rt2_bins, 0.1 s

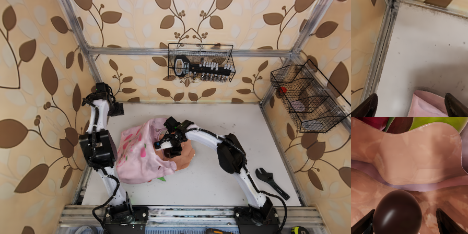R 326 112 43, -2 37 -93, 95 29 9, 80. L 478 429 188, 44 11 -89, 25 -97 0, 86. Camera -140 83 917, 63 -1 -77, 0 -100 1

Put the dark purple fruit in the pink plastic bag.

0 128 128 128 127 128 128 59 128 128 128 128 128 128 18
